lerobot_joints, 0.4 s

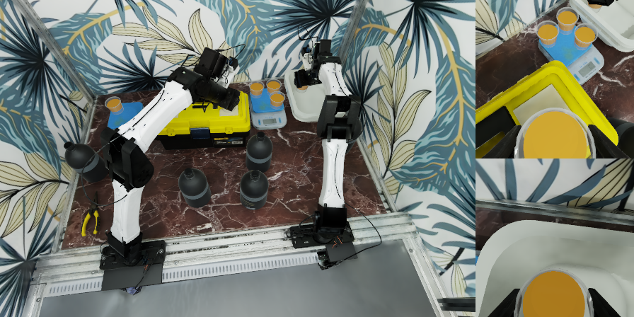R joints -11 147 139 -45 -11 -14, 633 -382 87, 59 9 -80, 14 -99 0, 62. L joints -40 122 125 -52 0 0, 435 -46 226, 49 -40 -77, -63 -78 0, 63. Camera -181 -28 852, 51 -4 -86, -10 -99 -2
{"right_j1.pos": -10.6, "right_j2.pos": 147.0, "right_j3.pos": 138.6, "right_j4.pos": -45.1, "right_j5.pos": -10.7, "right_j6.pos": -14.4, "right_grip.pos": 69, "left_j1.pos": -39.6, "left_j2.pos": 121.7, "left_j3.pos": 124.5, "left_j4.pos": -52.5, "left_j5.pos": -0.4, "left_j6.pos": -0.3, "left_grip.pos": 70}

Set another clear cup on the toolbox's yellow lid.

{"right_j1.pos": -10.2, "right_j2.pos": 148.5, "right_j3.pos": 138.5, "right_j4.pos": -43.5, "right_j5.pos": -9.9, "right_j6.pos": -14.5, "right_grip.pos": 62, "left_j1.pos": -39.6, "left_j2.pos": 121.7, "left_j3.pos": 124.5, "left_j4.pos": -52.5, "left_j5.pos": -0.4, "left_j6.pos": -0.3, "left_grip.pos": 62}
